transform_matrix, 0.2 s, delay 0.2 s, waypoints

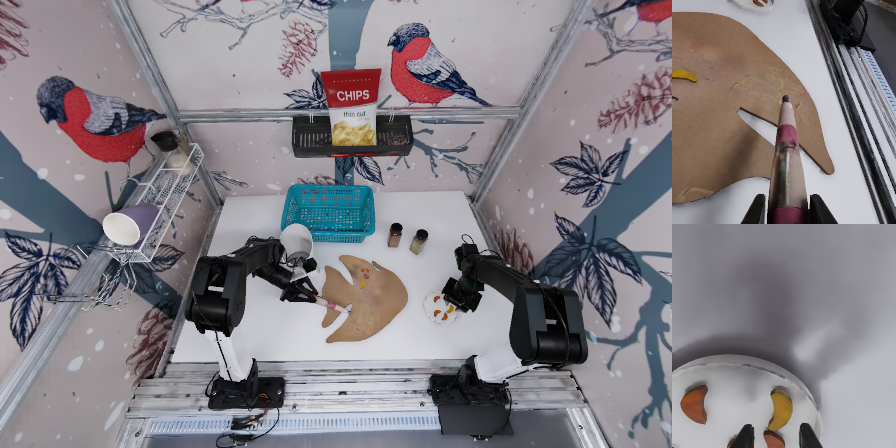R 235 -324 33, -2 0 -100, -63 -78 1, 24. L 243 129 103, -29 -81 -52, -94 12 33, 24. Camera -118 60 891, 63 -1 -77, -1 -100 0
right matrix: 0.777 -0.629 -0.023 0.235 -0.629 -0.778 0.002 -0.324 -0.019 0.013 -1.000 0.033; gripper: 0.024
left matrix: 0.202 -0.937 -0.285 0.243 -0.580 0.120 -0.805 0.129 0.789 0.329 -0.519 0.103; gripper: 0.024

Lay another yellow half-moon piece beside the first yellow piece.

right matrix: 0.781 -0.625 -0.020 0.233 -0.625 -0.781 0.001 -0.324 -0.016 0.012 -1.000 0.033
left matrix: 0.201 -0.937 -0.285 0.243 -0.584 0.119 -0.803 0.128 0.787 0.328 -0.523 0.103; gripper: 0.000
